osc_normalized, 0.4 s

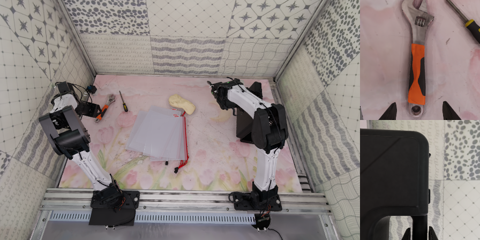R 411 -323 212, 32 -93 -16, -3 -18 98, 17. L 414 473 71, 46 -14 -88, -26 -97 2, 50. Camera -154 46 889, 54 -1 -84, 1 -100 2

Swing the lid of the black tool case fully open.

[0.002, -0.033, 0.027, -0.005, 0.019, -0.013, 0.11, 0.132, -0.005, -0.241, 0.001, -0.002, -0.041, -0.07]
